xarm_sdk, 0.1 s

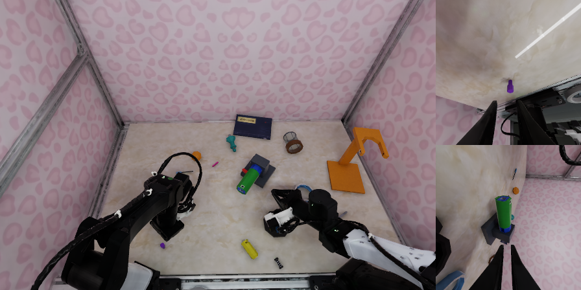R 275 -118 126, 72 58 -38, 22 33 92, 12. L 156 263 77, -18 22 -96, -70 -72 -3, 33. Camera -108 85 871, 63 -1 -78, -1 -100 0
right.set_servo_cartesian([274.9, -118.4, 126.1, 112.3, 6.3, 131.3])
right.set_gripper_position(111)
left.set_servo_cartesian([155.7, 263.4, 76.7, -178.2, 16.4, -43.6])
left.set_gripper_position(299)

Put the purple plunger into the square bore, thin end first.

right.set_servo_cartesian([275.0, -118.5, 126.1, 112.3, 6.3, 131.2])
right.set_gripper_position(105)
left.set_servo_cartesian([143.3, 268.8, 78.5, -179.9, 20.3, -44.6])
left.set_gripper_position(293)
